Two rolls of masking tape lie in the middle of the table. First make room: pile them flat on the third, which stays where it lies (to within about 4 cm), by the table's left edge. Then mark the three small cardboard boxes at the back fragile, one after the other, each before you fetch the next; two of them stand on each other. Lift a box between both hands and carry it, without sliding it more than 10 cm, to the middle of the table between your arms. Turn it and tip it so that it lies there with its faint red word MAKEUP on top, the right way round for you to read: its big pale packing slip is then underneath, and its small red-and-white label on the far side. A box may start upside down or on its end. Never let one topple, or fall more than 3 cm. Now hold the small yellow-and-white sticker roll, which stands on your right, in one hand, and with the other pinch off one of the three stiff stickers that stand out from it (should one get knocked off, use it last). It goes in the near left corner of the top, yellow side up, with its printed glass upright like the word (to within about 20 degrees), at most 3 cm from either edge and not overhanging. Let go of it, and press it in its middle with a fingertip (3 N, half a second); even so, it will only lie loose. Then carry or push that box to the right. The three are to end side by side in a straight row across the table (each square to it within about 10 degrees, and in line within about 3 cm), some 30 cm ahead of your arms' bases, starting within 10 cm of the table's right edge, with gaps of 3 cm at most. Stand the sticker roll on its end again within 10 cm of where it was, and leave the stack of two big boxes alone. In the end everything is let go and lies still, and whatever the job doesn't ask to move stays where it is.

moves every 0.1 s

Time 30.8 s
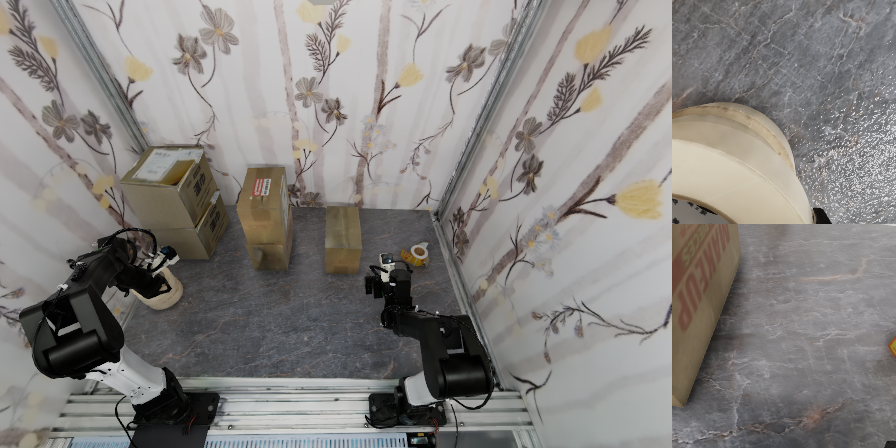C548 R548698374494548587599491512095 L371696354517595526587499450024

L493499503503500502490
L494499503503500502490
L494499503503500502490
L493499504503500502490
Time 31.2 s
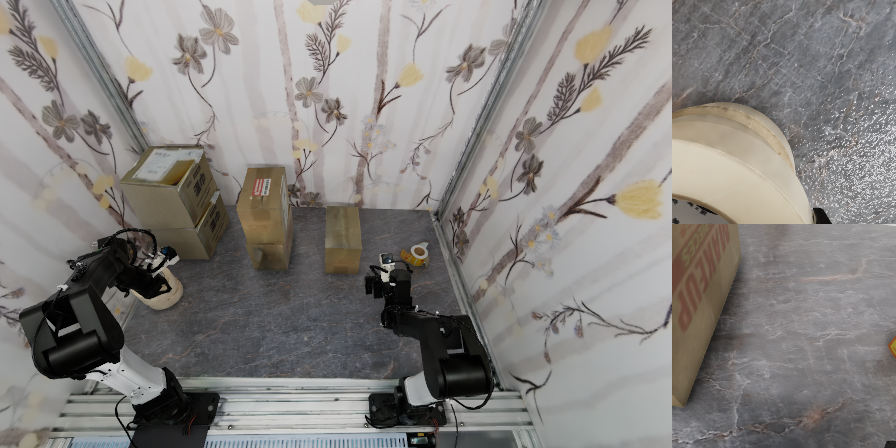C548 R548698374494548587599491512095 L371696354516595526587499450024

L493499504
L493499504
L493499504
L494499504
L494499504
L493499504
R500500500500500500460 L494499504502500502526
R500500500500500500460 L494499504502500502526
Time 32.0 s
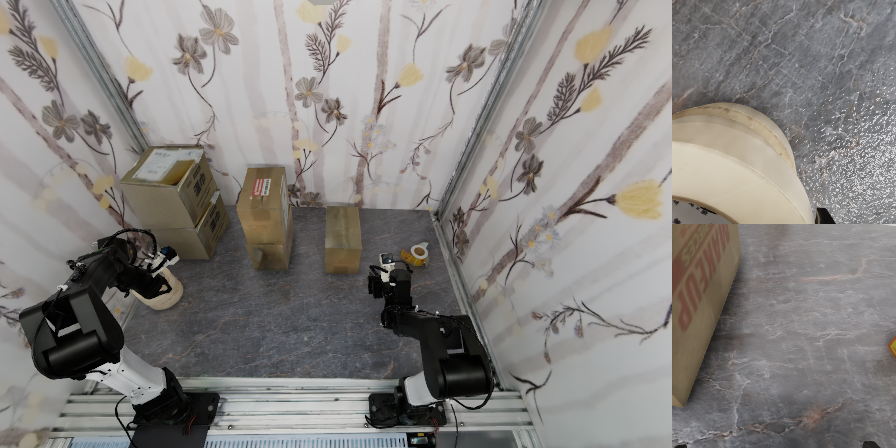C548 R548698374494548587599491512066 L371697355516595528587500450037

R500500500500500500460 L494498504502500502522
R500500500500500500460 L496498500
R500500500500500500460 L498498497
R500500500500500500473 L499499497
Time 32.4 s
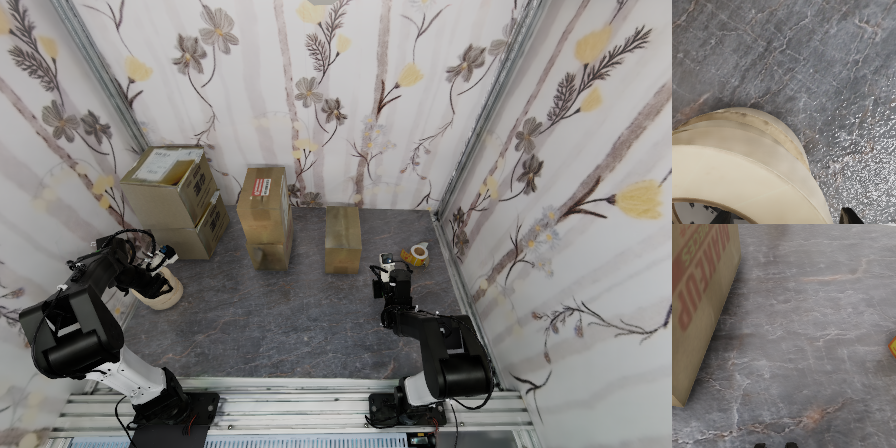C548 R548698374494548587599491512005 L370697356515594530587502450049

R500500500500500500490 L500499497
L501499497
L500499498
L500498499
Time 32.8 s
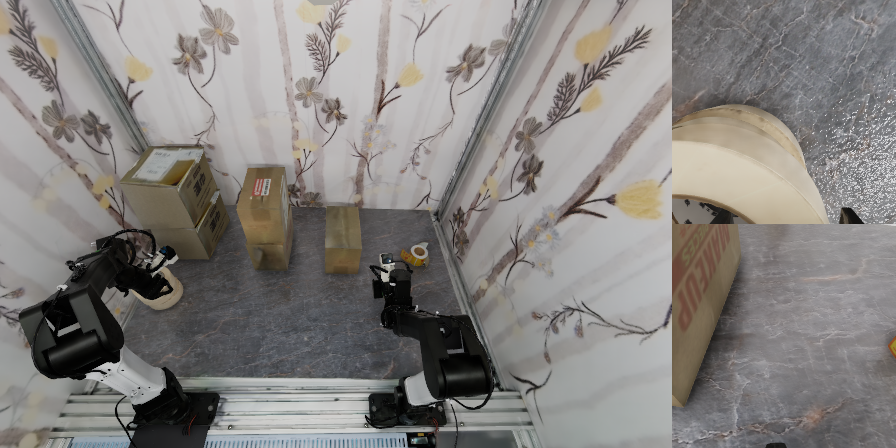C548 R548698374494548587599491512000 L370697355515595528587501450049

R494494499500498499500 L499489500
R488487497500496499500 L499479501
R480476495500493498500 L499464501
R472464495501490497500 L501454499
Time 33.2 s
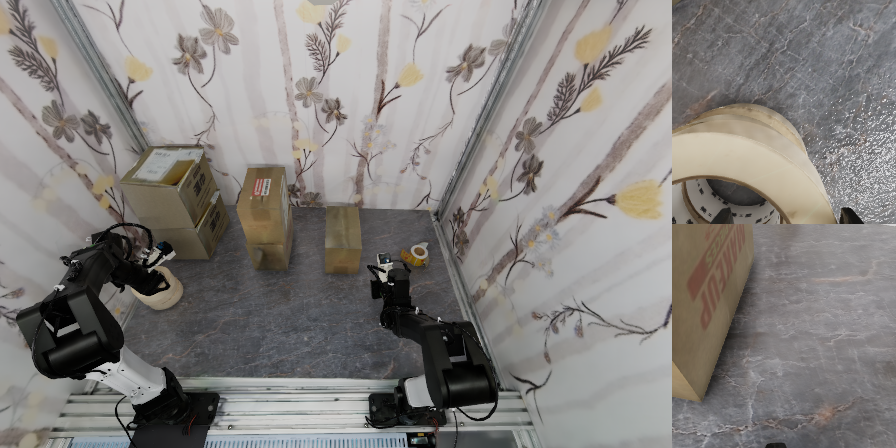C548 R544695372490549587598491516000 L369690356515595528587502450049

R465456494501488496500 L509444501504501499500
R461456490500486495500 L517438502506502499500
R463463489498487495500 L528449507511503498500
R467470491497488495500 L536461512515503496500
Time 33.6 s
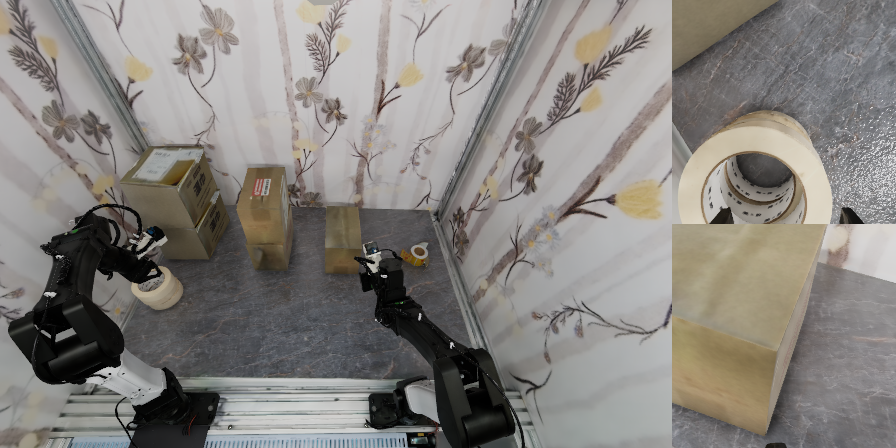C548 R531679372479545587595488530000 L371675358513593535586507449049

R472477493497490495500 L541474516516504495500
R471478497499490497500 L540484521518503495500
R469475501502490498500 L538488525520503495500
R469471505504490500500 L535489527521502496500
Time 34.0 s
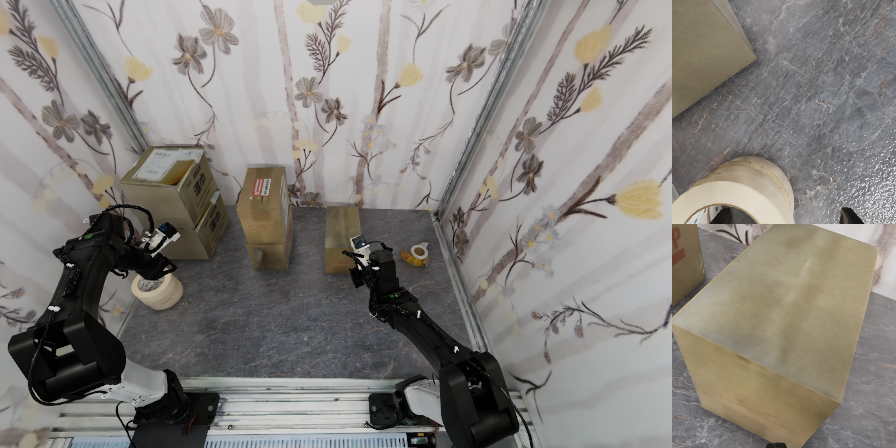C548 R522671372471545585591485539000 L382673362518587545584511446049

R467473513507490502500 L535484530523502496500
R465478518508490503500 L536481533525502496500
R464481520509490504500 L536479532525502495500
R463475524511490507500 L539477532525502495500
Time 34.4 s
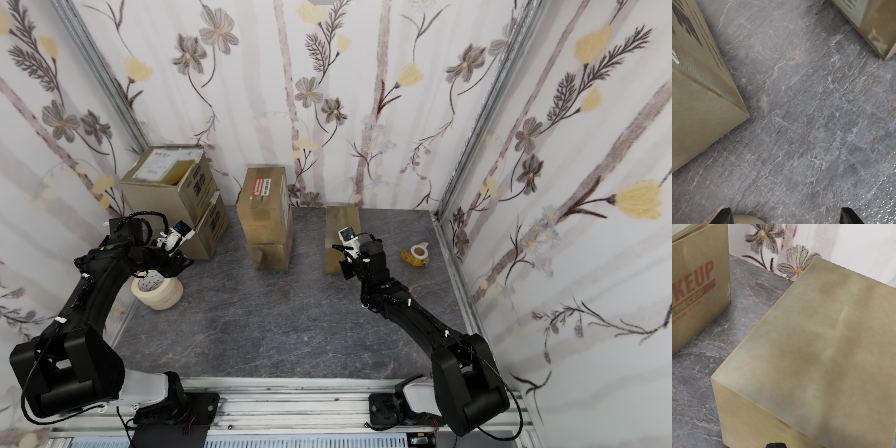C548 R513668377463541584588485546000 L392672368522578558582517446049

R462468528513490509500 L540474533526502494500
R466468526513491510500 L537473530524502494500
R469470522511491510500 L532472527522502494500
R473474517508492509500 L527472523520501495500
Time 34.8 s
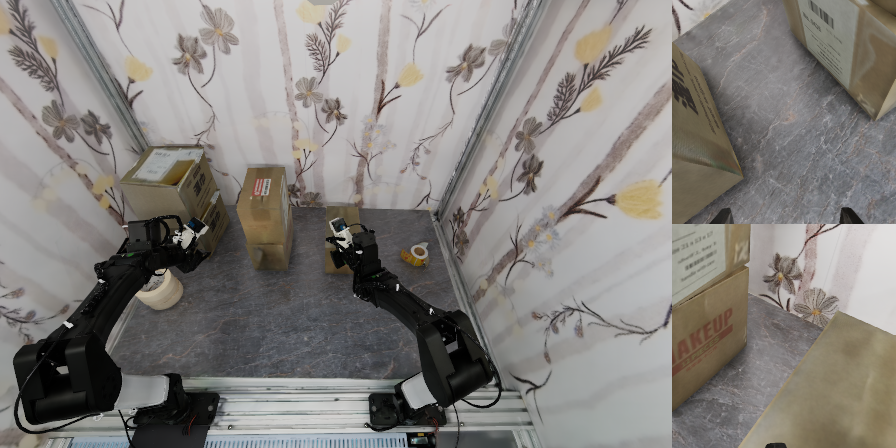C548 R505664385455531584585486551000 L403670375527567569581522446049

R475475515506493509500 L525473520518501495500
R477478513505493508500 L522475516516501496500
R483484508504495506500 L514478512514500497500
R485487506503495505500 L512480510512499497500
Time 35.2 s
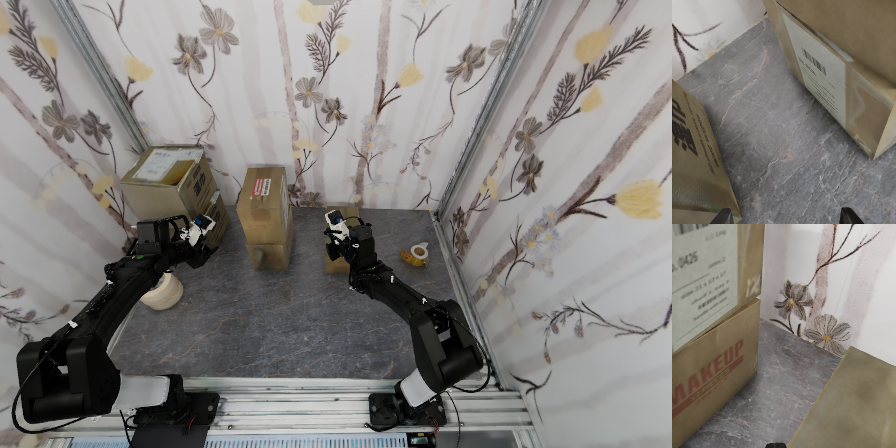C548 R500660389450526583584489554000 L408668379530560574581525447049

R486488505502496505500 L511481508511499498500
R485487507502496505500 L513481508511500498500
R485487507502496505500 L513481508511501498500
R486488506501496505500 L512482507510501497500
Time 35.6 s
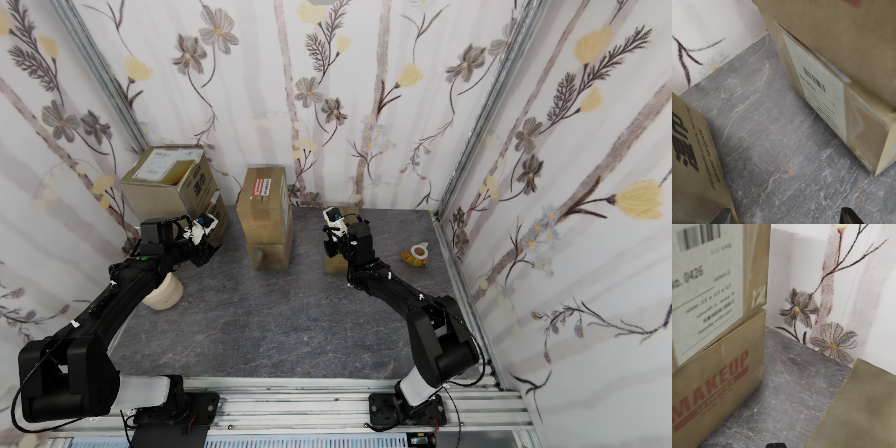C548 R498659391448525582583491555000 L411666381531556577581526448049

R486488506501496505500 L512482507510501497500
R488489505501496504500 L511484506509500497500
R489491503501496504500 L509486505508500498500
R491493501501497503500 L507488503507500498500
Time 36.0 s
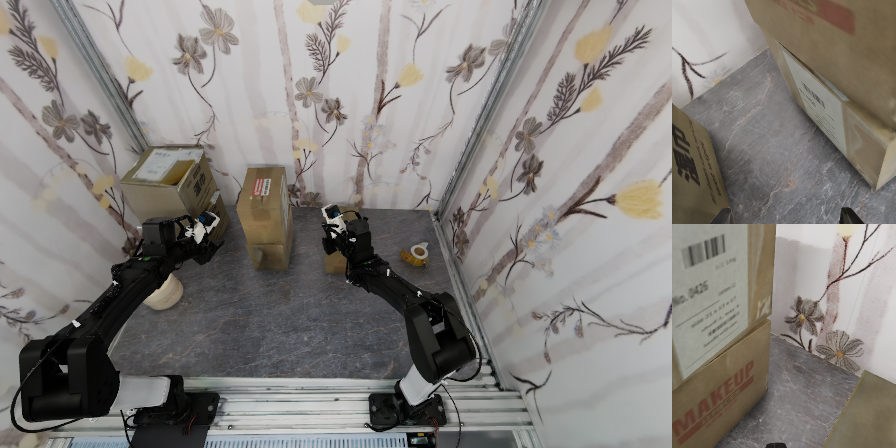C548 R496658392446523581582493557000 L413665382532553578581527448049

R493494501501498502500 L505489503506500498500
R493494501501498502500 L505489502506500499500
R493494501501498502500 L505489502506500499500
R494495501 L505490501505500499500
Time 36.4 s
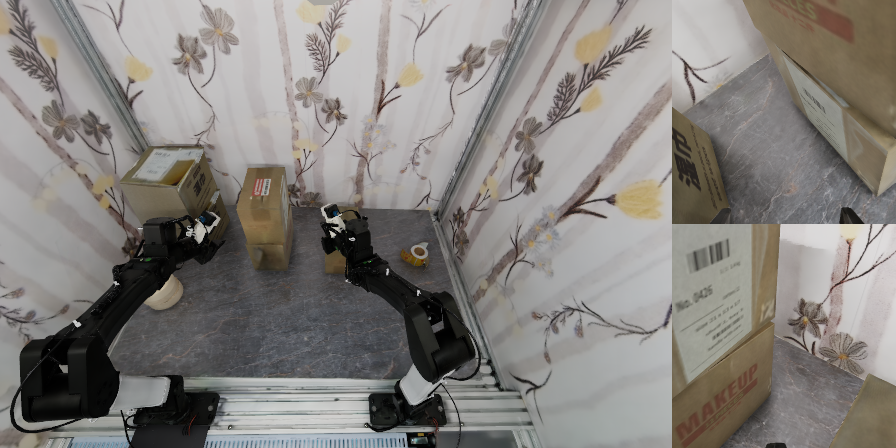C548 R495657393445523580582493557000 L413664383532552579581528449049

R496496500 L503491501504500499500
R498498500 L501492501
L500496500
hold
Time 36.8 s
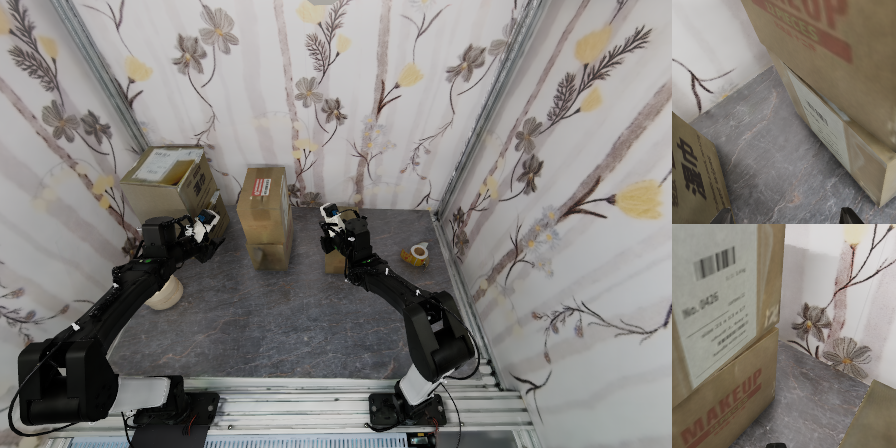C548 R495656393444522580581494558000 L414662383533548581582529450049

hold
hold
hold
R493498506499499502500 L504494504503500500460
R485495511498497503500 L508486509506501499460
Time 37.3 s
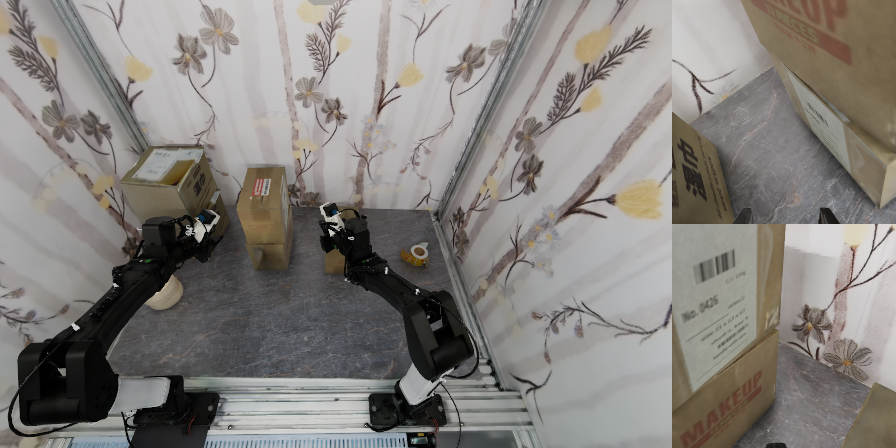C548 R494656394444521580581494558000 L415661383533548582582529450020

R475492518496495505500 L514476517511502498470
R469492519494493507500 L517468524515502497490
R476499513493494505500 L512472523514502497500
R475503513491494505500 L512477531514504497500
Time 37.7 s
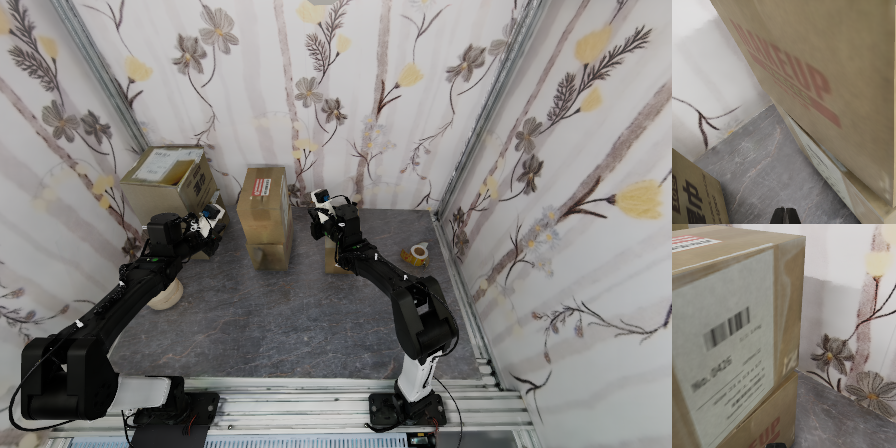C548 R485651401438517576577501563000 L420655388536538585581533451000

R473504514489493505500 L513482537514506496500
R477503513491495504500 L513485533512506497500
R478505511491495503500 L513485533510509496500
R478506510490495503500 L512480533509511497500
